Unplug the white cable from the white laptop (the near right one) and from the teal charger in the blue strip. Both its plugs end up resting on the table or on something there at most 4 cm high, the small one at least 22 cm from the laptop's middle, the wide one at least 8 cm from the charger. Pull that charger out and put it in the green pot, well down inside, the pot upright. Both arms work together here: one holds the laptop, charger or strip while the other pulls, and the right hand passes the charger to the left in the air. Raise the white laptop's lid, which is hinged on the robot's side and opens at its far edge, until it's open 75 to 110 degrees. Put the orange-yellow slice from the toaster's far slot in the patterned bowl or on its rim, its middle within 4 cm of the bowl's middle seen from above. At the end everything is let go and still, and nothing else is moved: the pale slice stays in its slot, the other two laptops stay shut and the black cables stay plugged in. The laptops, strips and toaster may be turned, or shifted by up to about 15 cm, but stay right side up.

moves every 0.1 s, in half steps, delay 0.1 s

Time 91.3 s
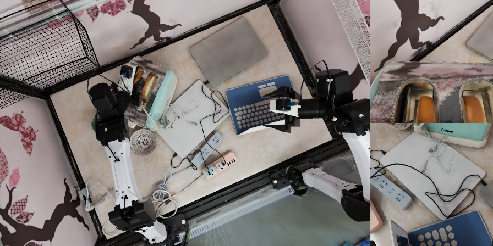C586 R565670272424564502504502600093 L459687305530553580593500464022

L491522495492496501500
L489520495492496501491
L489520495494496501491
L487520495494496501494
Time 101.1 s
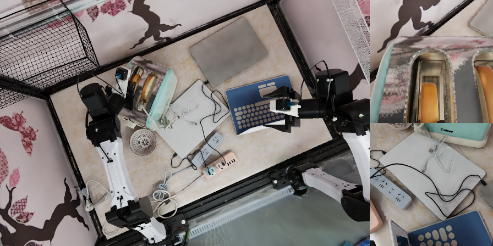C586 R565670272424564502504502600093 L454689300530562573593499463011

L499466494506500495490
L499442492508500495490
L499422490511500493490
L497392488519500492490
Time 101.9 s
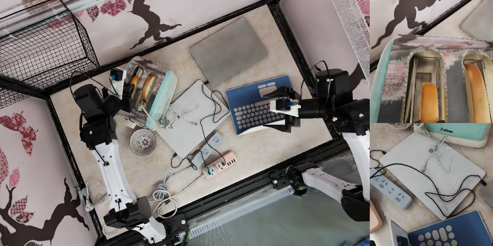C586 R565670272424564502504502600093 L453685298535561572593490463011

L499342490539500504490
L499348492539500504490
L499350492539500506490
L497356494537500508490
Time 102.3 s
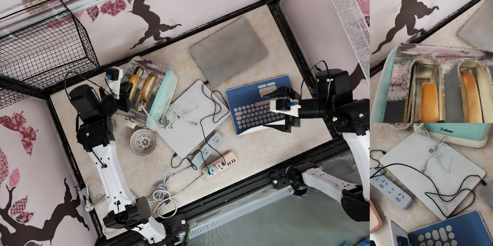C586 R565670272424564502504502600093 L453682298536558573592488464011

L494332483541500509490
L494334485541500509490
L496344484539500510490
L498356486537500510490
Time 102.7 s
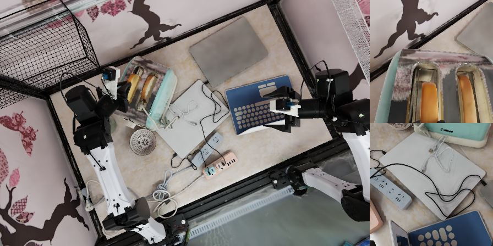C586 R565670272424564502504502600093 L452678297537556574592488464011

L498338478541500507490
L498340478539500510490
L498342480539500510490
L500352484538500512490
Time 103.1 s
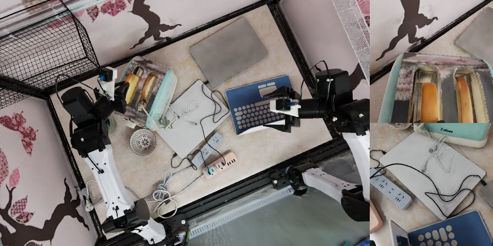C586 R565670272424564502504502600093 L451674296537554576592487464011

L494352460535502510490
L494358460535502510490
L494360464536500512490
L490356451536502514490
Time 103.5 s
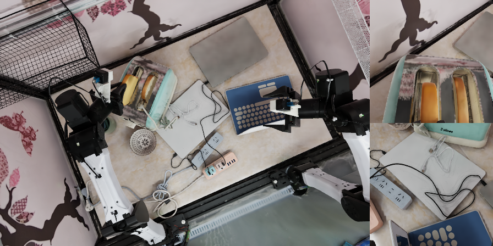C586 R565670272424564502504502600093 L449670294537553576593487464011

L486370431532502513490
L476380410530502513490
L471386405530502513490
L467402401528500513490
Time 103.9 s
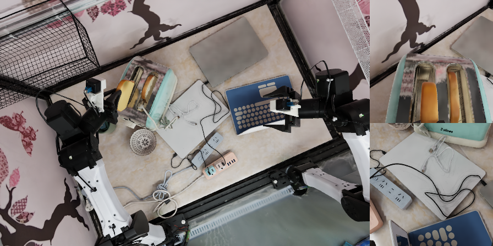C586 R565670272424564502504502600093 L447665285537551578592487464011

L473410406530502513490
L482412411530504513490
L488410413533498508490
L490414415534492502490
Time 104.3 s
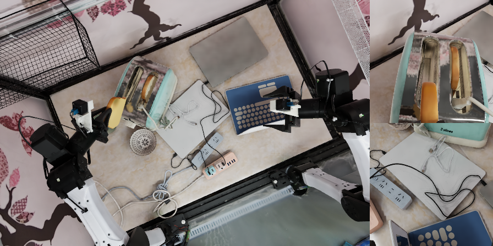C586 R565670272424564502504502600093 L440666272536551578593483468011

L497424420536482494490
L497422436539476488490
L496422446541472485490
L493420453542470483490
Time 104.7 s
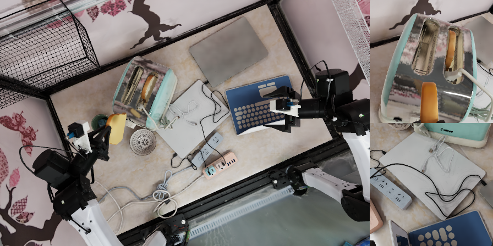C586 R565670272424564502504502600093 L439670258533547582593470479011

L489420455542466483490
L489418453540466483490
L489418453541466485490
L487420453541464485490
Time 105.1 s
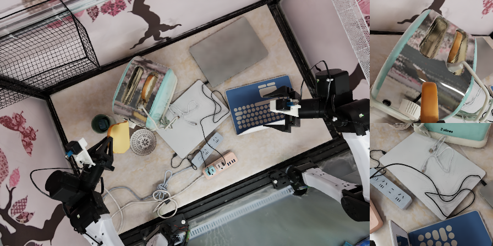C586 R565670272424564502504502600093 L438675249525539589588453496011

L489426455539464486490
L487430457537464486490
L486434461535462486490
L484438464535460486490
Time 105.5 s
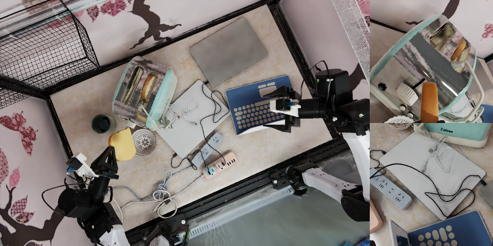C586 R565670272424564502504502600093 L439680241516532593576436509011

L486444467533458486490
L486446469533456486490
L487448473533456486490
L487450477535456486490
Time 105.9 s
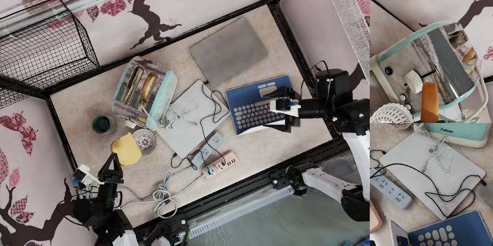C586 R565670272424564502504502600093 L439686235503530595559422522011

L490454483535456486490
L494456487535456486490
L495456489535456486490
L491454491535454486490
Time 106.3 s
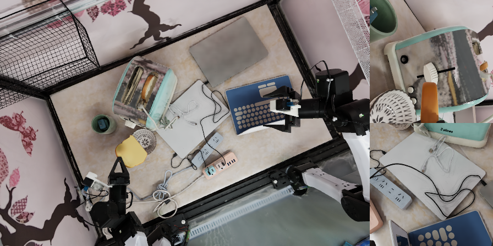C586 R565670272424564502504502600093 L441696231490531594538413533011

L489456493537452486490
L489458495536452484490
L487456495537452486490
L481446496539456490490
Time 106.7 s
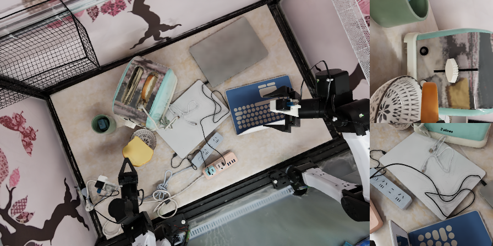C586 R565670272424564502504502600093 L446706230480536591517410539011

L478436498540458494490
L472424501540468501490
L474422505539472504490
L478426504537476504490
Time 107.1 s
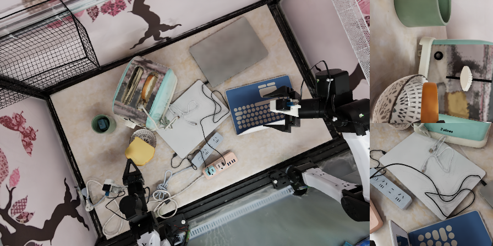C586 R565670272424564502504502600093 L446710228470537588502408540011

L485430506535478504490
L485432506534480502490
L485434506532480502490
L487434506532480502490
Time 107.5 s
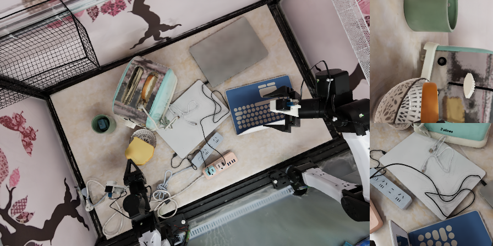C586 R565670272424564502504502600093 L447712228465538586494408539011

L487432508533482504490
L483428508533484508490
L481424508533488510490
L483420510534490512490
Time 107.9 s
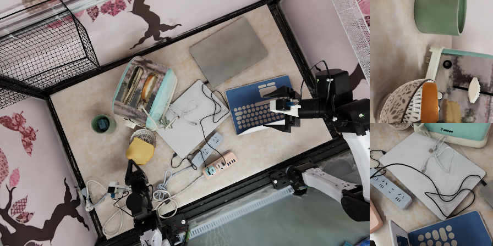C586 R565670272424564502504502600093 L447714227463540584489408538011

L485416512534492514490
L485418510532492515490
L485420510532492515490
L487426510530494513490
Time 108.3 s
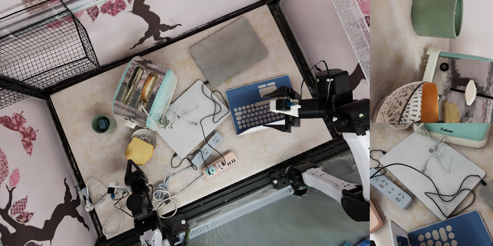C586 R565670272424564502504502600093 L446713227460537584489407535011

L491438509523496509490
L495458507517498506490
L499472506511500505490
L501484506506502501490
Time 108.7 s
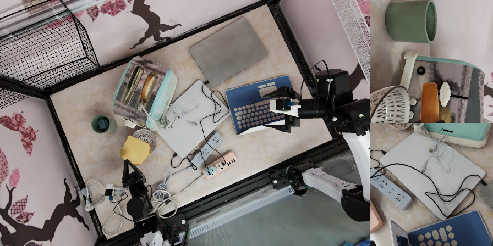C586 R565670272424564502504502600093 L445706228457527586492404526011

L500494504
hold
hold
hold
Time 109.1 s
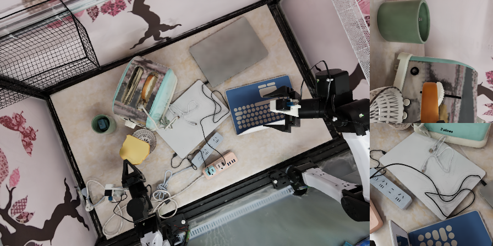C586 R565670272424564502504502600093 L445704228457525587493403524011

hold
L511520511502488502490
L520538520504476504490
L518534516507474505490
L498530502509468505490
L481502496519466508490
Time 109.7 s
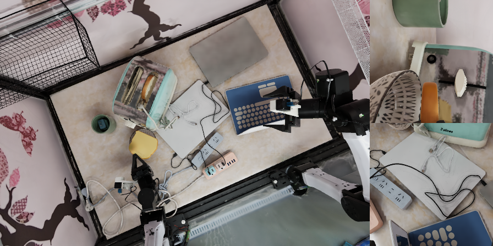C586 R565670272424564502504502600093 L451713233456528585493404528011

L484496500519470506490
L490502501513478505490
L488496499512484503490
L490500501510488503490
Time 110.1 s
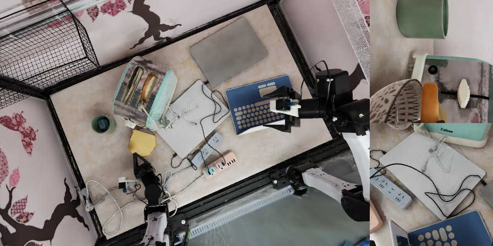C586 R565670272424564502504502600093 L450715234446523581493403523011

L492502501506490501490
L496502502504492502490
L496502504504494502490
L498512504
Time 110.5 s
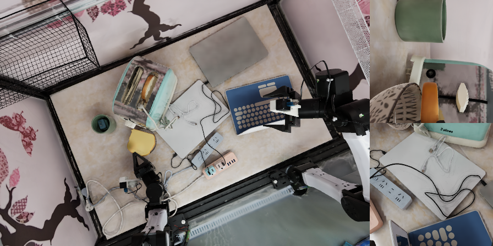C586 R565670272424564502504502600093 L450716235444520580493402519011

L498518504
L498510502
L496502500
L496502496
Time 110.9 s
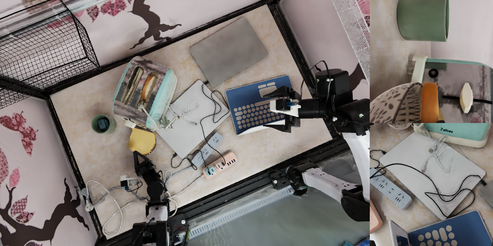C586 R565670272424564502504502600093 L450717236444520580493402519011

L496504496
L496506496
L497508494
L498508496
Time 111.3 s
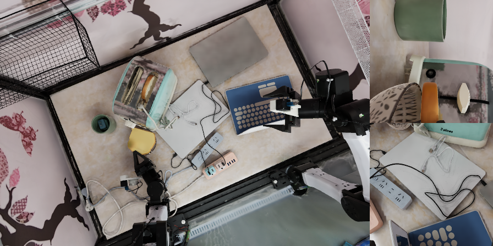C586 R565670272424564502504502600093 L450717236443519580493402518011

L498506496
L498504498498498500514
L500502498500500500514
L500502498500500500512
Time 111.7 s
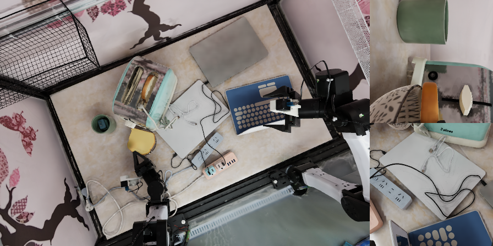C586 R565670272424564502504502600093 L450718236442519579493402519017

hold
hold
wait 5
L491500477
L481496454
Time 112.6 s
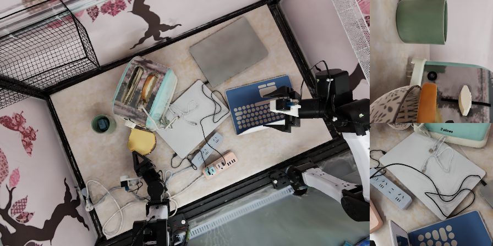C586 R565670272424564502504502600093 L450718235442519579493402518023

L488458449498502500510
L497412460504502502510
L515378474502504502517
L521402471486504500512
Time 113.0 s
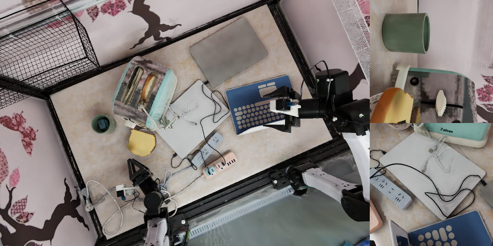C586 R565670272424564502504502600093 L448705228441511580493401509035

L514476482468504498507
L507534487460500499500
L499572494458500499500
L499554494470500499500
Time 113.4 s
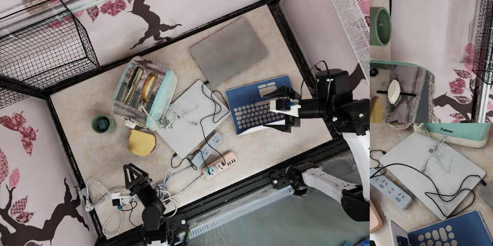C586 R565670272424564502504502600093 L450692226442510581493401508044

L500524496484500500500
L500506496492500501500
hold
L500492500
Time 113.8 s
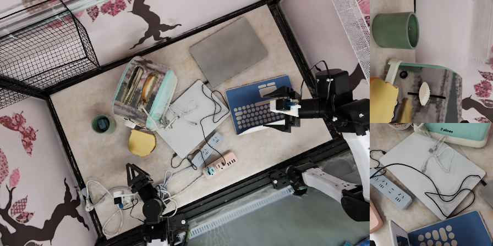C586 R565670272424564502504502600093 L450698225442520579492402519044

L500490502
L500490504
L500490504
L500492502
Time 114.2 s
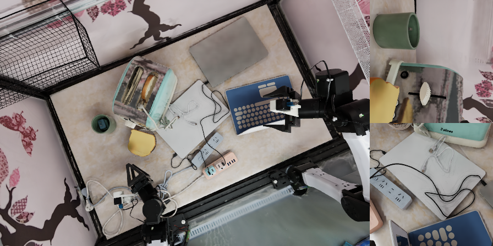C586 R565670272424564502504502600093 L450698225442520579493402520044

L500496502
hold
hold
hold
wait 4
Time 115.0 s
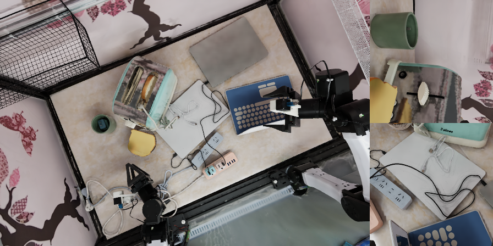C586 R565670272424564502504502600093 L450697225442520579493402519044

hold
hold
hold
hold
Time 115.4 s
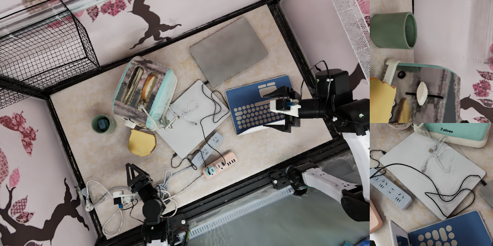C586 R565670272424564502504502600093 L450697225442519579493402519044

hold
hold
hold
hold
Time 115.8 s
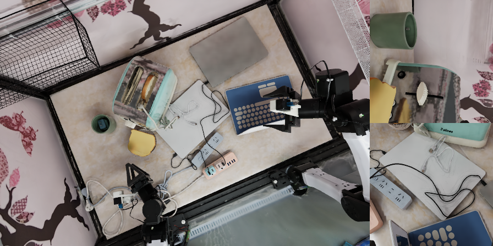C586 R565670272424564502504502600093 L450697225442519579493402519044

done
